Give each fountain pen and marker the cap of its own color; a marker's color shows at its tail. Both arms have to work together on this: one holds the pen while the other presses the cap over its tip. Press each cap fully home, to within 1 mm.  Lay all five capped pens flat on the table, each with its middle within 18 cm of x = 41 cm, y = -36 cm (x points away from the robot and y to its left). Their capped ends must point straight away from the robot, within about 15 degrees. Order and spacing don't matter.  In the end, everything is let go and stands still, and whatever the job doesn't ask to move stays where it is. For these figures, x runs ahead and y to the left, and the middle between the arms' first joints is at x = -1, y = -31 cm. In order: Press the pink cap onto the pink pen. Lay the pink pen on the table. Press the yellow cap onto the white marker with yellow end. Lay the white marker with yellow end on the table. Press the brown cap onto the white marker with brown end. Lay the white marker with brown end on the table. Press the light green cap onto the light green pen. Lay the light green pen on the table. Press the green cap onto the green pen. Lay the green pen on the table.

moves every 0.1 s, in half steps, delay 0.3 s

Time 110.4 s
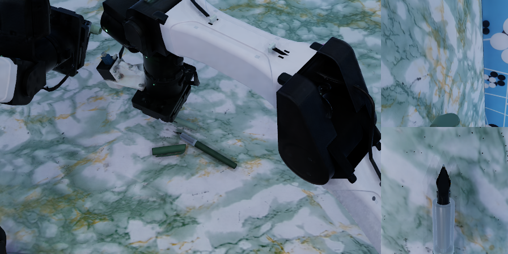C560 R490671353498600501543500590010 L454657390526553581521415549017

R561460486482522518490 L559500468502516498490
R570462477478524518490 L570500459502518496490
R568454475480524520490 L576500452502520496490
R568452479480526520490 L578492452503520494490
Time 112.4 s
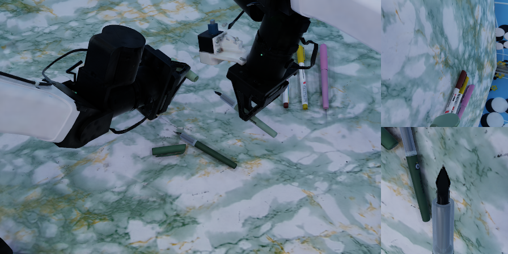C560 R522658344480595476564531570010 L498658366559550563533414538017

L517492490
L513492493
L514492495
L512492495
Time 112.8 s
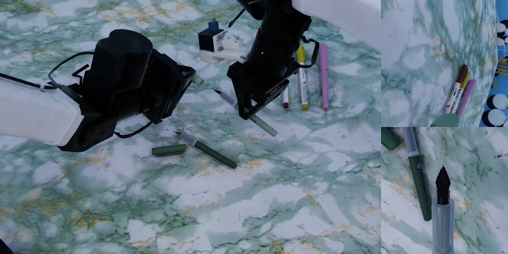C560 R522657344479595477564531570010 L500658364559550563534414537017

L510492497
L508492499
L508492499
L508492499
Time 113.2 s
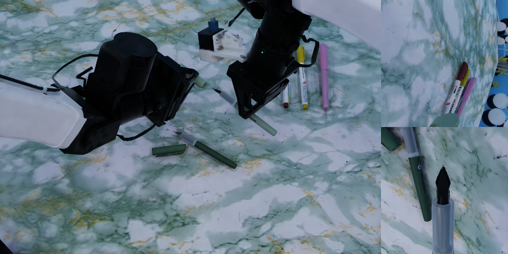C560 R522657345479595477564531570010 L501658363559551563534414537017

L506492499
L504494500
hold
hold
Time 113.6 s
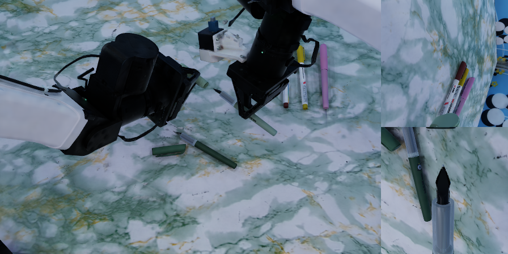C560 R522657345479595477564531570010 L502658363559550563533413537017

hold
hold
hold
L504500496
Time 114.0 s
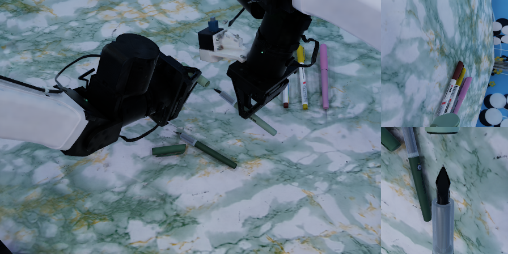C560 R522657345479595477564531570010 L502657363559549564533413536017

L507500491
L511500489
L511500489
L513500487
L515500485
L520502478
L522504476
